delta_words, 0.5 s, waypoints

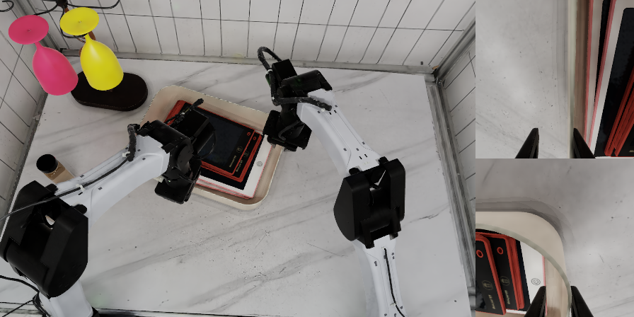R 116 806 418, -8 100 1, 94 8 -35, 22. L -117 805 300, 0 100 2, 37 -2 93, 29. Camera 877, 1 90 43, 100 -1 0

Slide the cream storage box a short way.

R right 3 away 1 tipaway 0 close 22 L right 3 up 1 away 10 tipaway 2 ccw 2 tipright 1 open 1
